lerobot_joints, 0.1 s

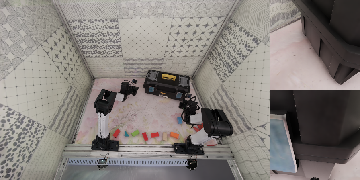R joints -3 90 17 53 3 0, 372 -338 87, 92 -12 -36, -13 -99 2, 0. L joints -17 119 64 30 24 9, 495 78 91, 66 -64 -39, -68 -74 5, 0. Camera -151 56 895, 61 4 -79, 4 -100 -2
{"right_j1.pos": -3.1, "right_j2.pos": 90.5, "right_j3.pos": 16.7, "right_j4.pos": 53.5, "right_j5.pos": 3.3, "right_j6.pos": 0.1, "right_grip.pos": 0, "left_j1.pos": -17.5, "left_j2.pos": 119.2, "left_j3.pos": 63.6, "left_j4.pos": 30.3, "left_j5.pos": 23.6, "left_j6.pos": 9.0, "left_grip.pos": 0}

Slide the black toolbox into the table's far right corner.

{"right_j1.pos": -0.6, "right_j2.pos": 100.5, "right_j3.pos": 15.7, "right_j4.pos": 66.7, "right_j5.pos": 6.3, "right_j6.pos": 1.9, "right_grip.pos": 0, "left_j1.pos": -13.3, "left_j2.pos": 129.2, "left_j3.pos": 75.5, "left_j4.pos": 28.5, "left_j5.pos": 41.4, "left_j6.pos": 11.2, "left_grip.pos": 0}
